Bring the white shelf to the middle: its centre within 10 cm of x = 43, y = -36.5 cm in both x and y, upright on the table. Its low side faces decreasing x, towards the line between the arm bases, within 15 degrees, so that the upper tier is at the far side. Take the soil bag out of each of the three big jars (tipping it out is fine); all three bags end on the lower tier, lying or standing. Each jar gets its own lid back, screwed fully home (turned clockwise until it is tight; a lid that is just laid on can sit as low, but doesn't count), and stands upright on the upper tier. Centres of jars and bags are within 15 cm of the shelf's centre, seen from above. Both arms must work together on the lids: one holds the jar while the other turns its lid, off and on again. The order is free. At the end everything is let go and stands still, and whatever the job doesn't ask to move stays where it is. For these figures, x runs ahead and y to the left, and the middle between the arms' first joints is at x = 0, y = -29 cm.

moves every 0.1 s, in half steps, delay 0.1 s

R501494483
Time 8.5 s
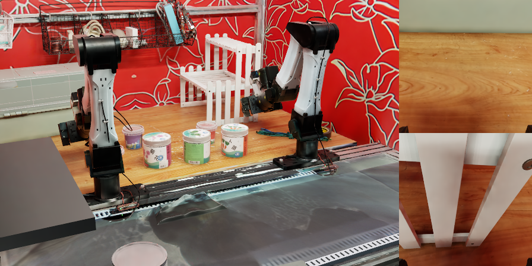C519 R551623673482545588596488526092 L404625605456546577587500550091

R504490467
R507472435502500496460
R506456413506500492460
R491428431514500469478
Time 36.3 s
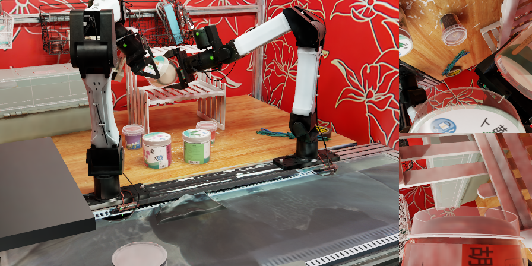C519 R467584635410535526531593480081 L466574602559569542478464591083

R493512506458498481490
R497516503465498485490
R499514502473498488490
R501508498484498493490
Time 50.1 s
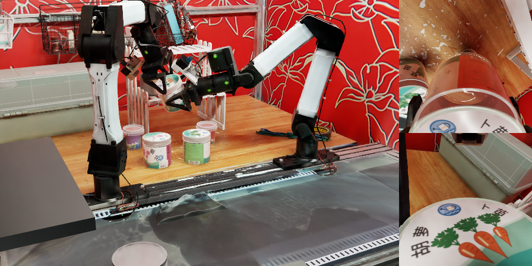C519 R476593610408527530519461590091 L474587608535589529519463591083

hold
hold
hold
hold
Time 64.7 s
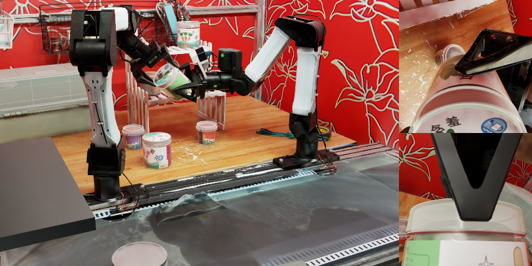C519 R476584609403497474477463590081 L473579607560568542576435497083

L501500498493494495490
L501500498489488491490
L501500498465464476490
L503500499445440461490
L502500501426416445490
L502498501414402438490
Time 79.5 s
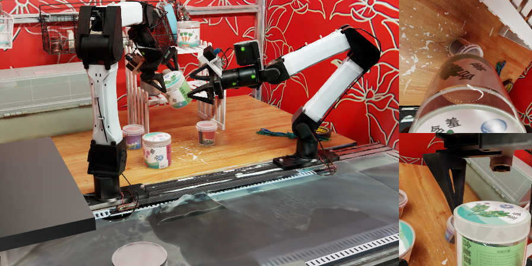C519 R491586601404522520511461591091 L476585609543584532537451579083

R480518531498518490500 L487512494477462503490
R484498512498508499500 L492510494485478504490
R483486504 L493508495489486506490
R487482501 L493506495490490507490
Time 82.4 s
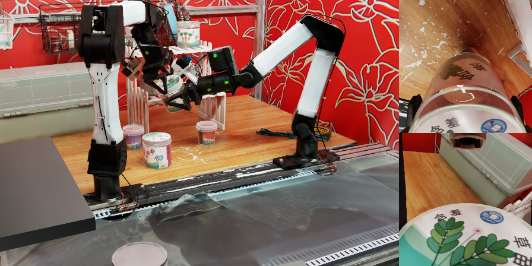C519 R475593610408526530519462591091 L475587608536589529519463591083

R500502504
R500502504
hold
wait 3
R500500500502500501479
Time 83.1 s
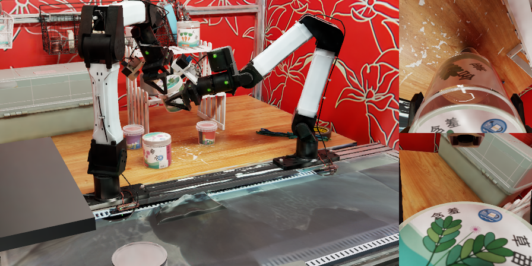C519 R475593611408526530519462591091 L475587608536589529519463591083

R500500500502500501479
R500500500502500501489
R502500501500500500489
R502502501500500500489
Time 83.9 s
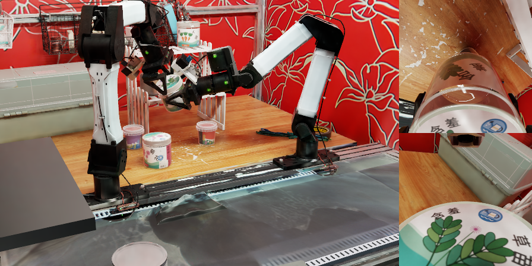C519 R475593611408526530519462591082 L475587608536589529519463591090

hold
hold
L496496500
L491490500
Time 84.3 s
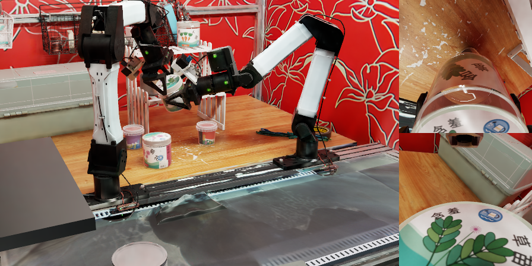C519 R475593611408526530519462591082 L475587607536589528519463591090

L475472491502502501500
L460456478501506503500
R501484513498504504490 L449452438503524512500
R501464527495508507490 L449452399508544521500
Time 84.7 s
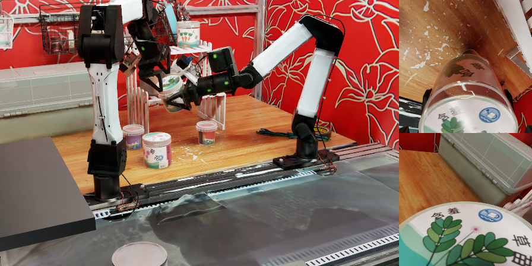C519 R476593611408526530519462591082 L471583606534589529521463590090

R505424559490516513490 L454470355510572531500
R507386584486522522490 L453492333511588540500
R504356600483526529490 L450526336508604547500
R503354602480528531490 L450546347507614553500
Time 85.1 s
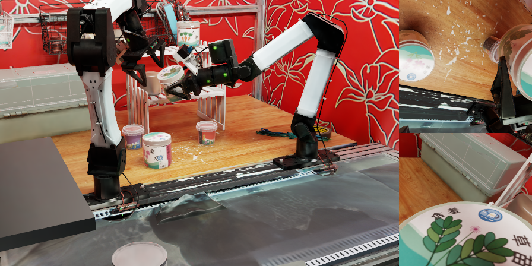C519 R477584621410521539530466589082 L464576586531591526553460575090

R491372601477526527490 L455564380505624553500
R481388603475526526490 L460574403503630552500
R459412613473526525490 L465586436501634548500
R444434622472526525490 L468594458498638545500
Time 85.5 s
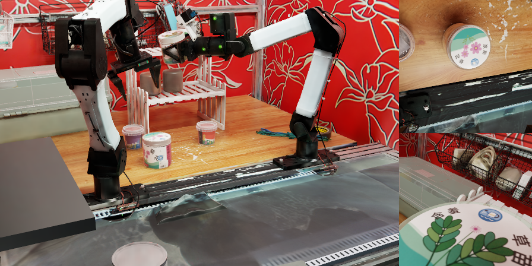C519 R475559639414506551549479585082 L458585567520597514593476529090

R429456622475522522490 L474602484496638540500
R423466621478522521490 L481606505496638533500
R416480607485516515490 L498600530498616525500
R409490598487510510490 L514592548501594518500
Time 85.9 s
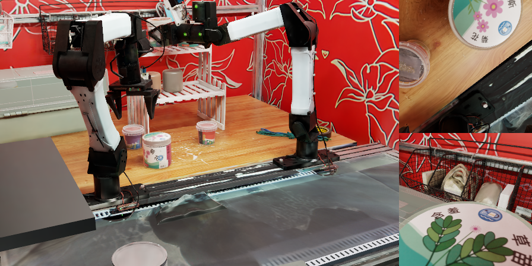C519 R463551659420501560560493580082 L454601563506600499594494466090

R420506578491506505490 L525568557504560511500
R430520565491504500490 L530552557507534505500
R455530542492502499490 L521530542506516501500
R473528525494502499490 L513520525504506500500
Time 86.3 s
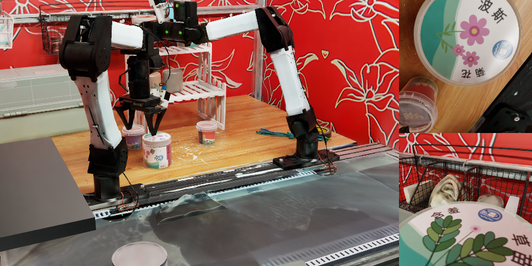C519 R450551671422500562562497578082 L458611569500600497578498438090

R490520513 L506510511
R493506510 L503510503
R496504509 L502510501
R496504509 L501510498
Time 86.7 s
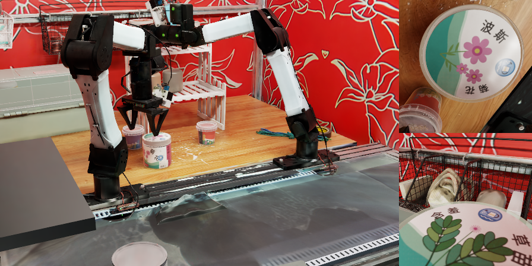C519 R448553673422501562562497578082 L459612572501600500577499437090

R496502509 L501508498
R494504508 L499506497
R495502507 L499504497
R496500505
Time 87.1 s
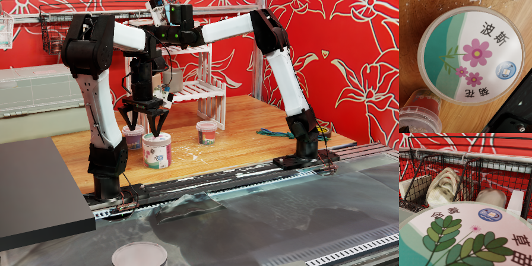C519 R448554673422502563563498578082 L459613572500600499577499437090

R499498502
R502496501
hold
hold
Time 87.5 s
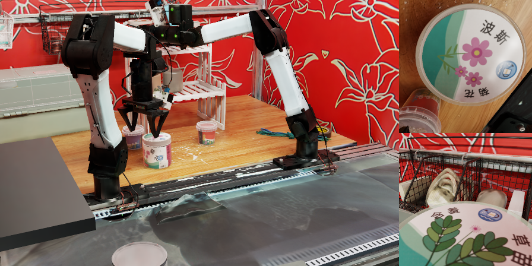C519 R447554674422501563563499578082 L459613572500600499577499437090

hold
R502508501 L507506505
R502514501 L513512510
R502524501 L523524523500502500500
R502534501 L529532533
R500538500 L534532541
R501536498 L537530545
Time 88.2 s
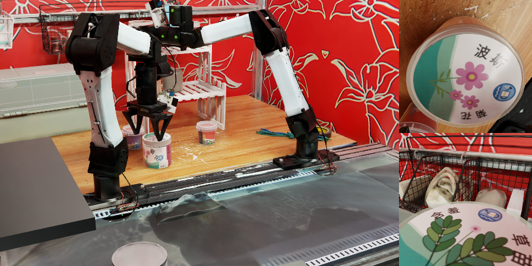C519 R447555674422501563563499578082 L462617574499600497575499434090

R500524500 L532520542505496498500
R500520500 L528510541508494497500
R501518498 L520496533509494495500
R500520500 L515492526509494495500
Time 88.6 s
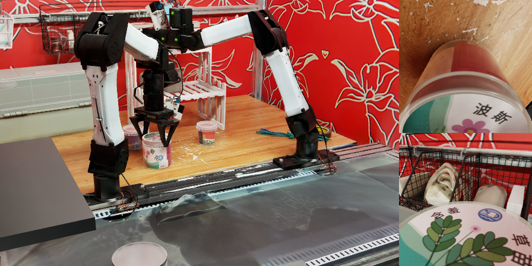C519 R447557674422501563563499578082 L466622578499600496575498434090

R500520500 L510490517506496496500
R501520498 L507490514505496498500
R500518500 L505490513
R500512500 L505490513
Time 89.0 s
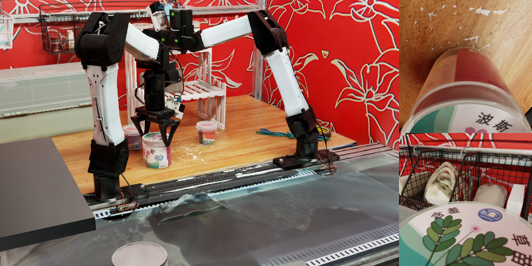C519 R448557674422500563563499578082 L467622579499600497576499435090

R498514499 L506492511
R498512499 L504496506
R498512499
R498512499
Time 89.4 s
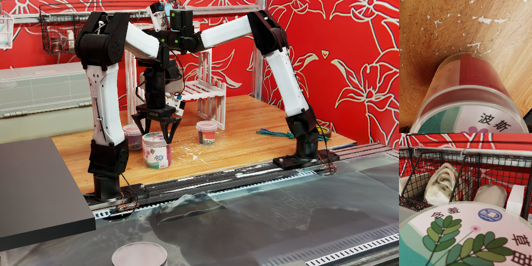C519 R448557674422500563563500578082 L467621581500600499577499436090

R500512500
R500512500
R498512499
R500512500
R498512499
R500512500499500497514 L500500500500500500479
R500510500499500497510 L500500500500500500479
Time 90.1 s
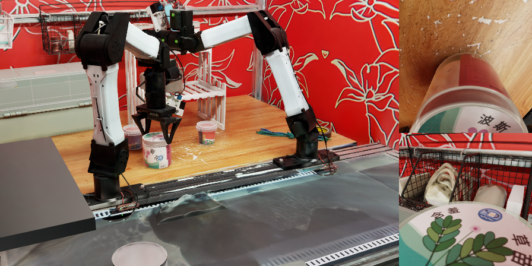C519 R448557674422500563563500578082 L467621581500600499577499436087

R500510500499500497508 L500500500500500500487
R498490499 L500500500500500500487
R500478500504500506500 L500500500500500500487
R500478500504500506500
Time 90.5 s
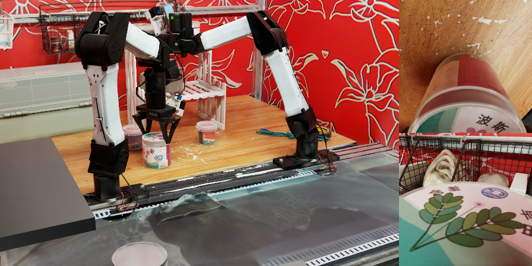C519 R448562674422504563563499578090 L467621581500600499577499436083

R504478495504500506500 L500494500
R510476491504500506500 L500488500
R532474472504500506500 L500452500508500497490
R555470454504500506500 L499420497514500493490
R589466432504496502500 L497380497528500486490
R608460419504492500500 L496352494538498479490
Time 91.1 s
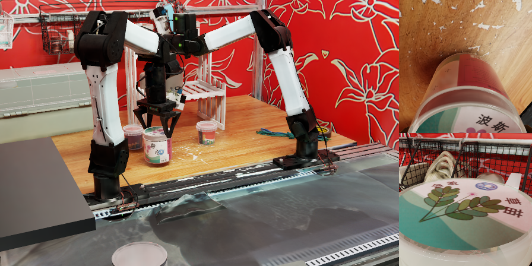C519 R453561671423503563563499577090 L468615582502600504577501436083

R625456409511474500500 L504358506534482467490
R633452406517458501500 L512378523526466457490
R631470396526440501500 L525414553508444433490
R621486385531430498500 L536432577498428416490
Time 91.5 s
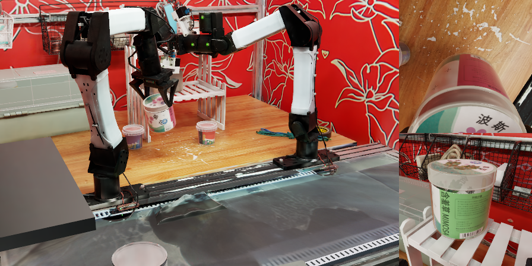C519 R473561659417505556556496583090 L469593585516596524583500444083

R595520363534420497500 L538436598492422398490
R578542348536414498500 L542430613494422390490
R565560343539412502500 L536430601498438401490
R560570343541412505500 L533432584503454414490
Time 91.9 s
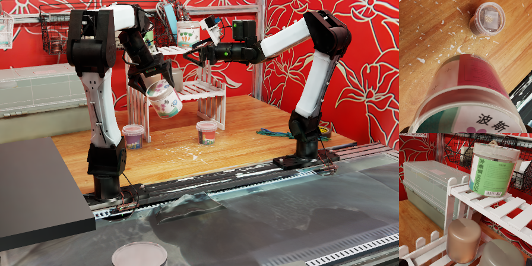C519 R491569644404504528527486595090 L470587598542585532591461484083

R553564346541416511500 L529446554505476439490
R549558353542422514500 L523462532506490461490
R519526377538438517500 L520476515506498476490
R491508406532454516500 L513484510506502485490
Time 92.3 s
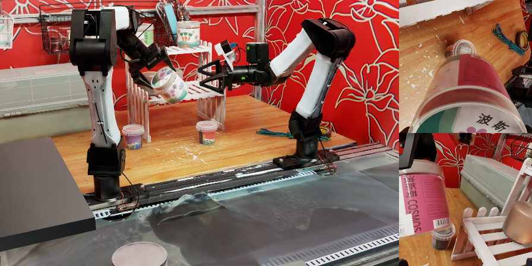C519 R499585624400503492492476597090 L472581606556572540579439499083

R475492439525472513500 L509486509507502488490
R471488457517482510500 L508488508507504490490
R483486475512492507500 L507490505506502492490
R490484487508496506500 L503492503506502496490
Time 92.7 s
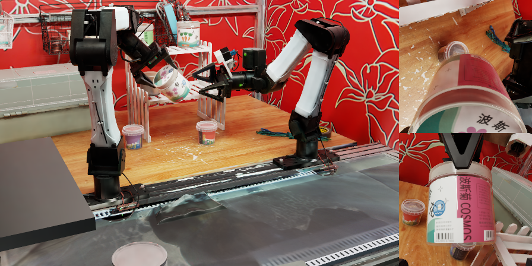C519 R496587615403501477478467592090 L473580607560570540576436498083

R496482494508498506500 L502496501
R497482497508498506500 L500496500
R498482495507498505500 L498494499
R498482495507498505500 L499496497
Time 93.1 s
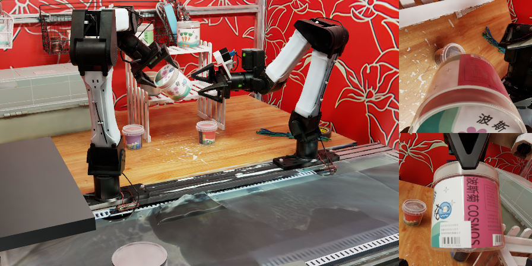C519 R496587614403501477478466592090 L474580607561568541575434497083

R498484495507498505500 L499496497
R499486497505498504500 L499496497
R499488497 L499496497
R501492498
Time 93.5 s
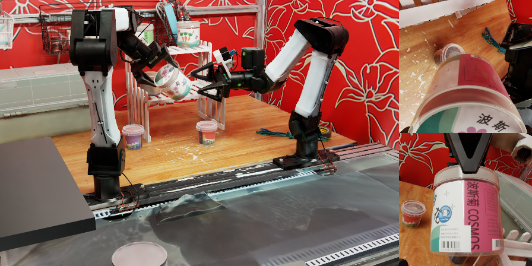C519 R495586614403500476478464591090 L474580607561568541575434497083

R502496496
hold
hold
hold
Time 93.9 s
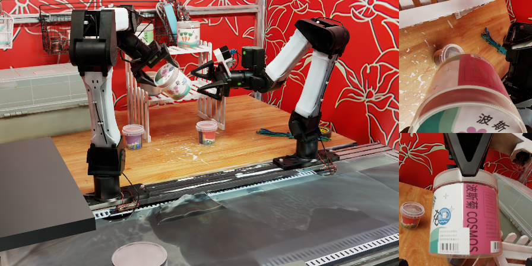C519 R495585614403499476478463590090 L474579607561568541575434496083

hold
R485502495499498502500
R469502491498498505500
R438502486498498505500
R415502489496502505500
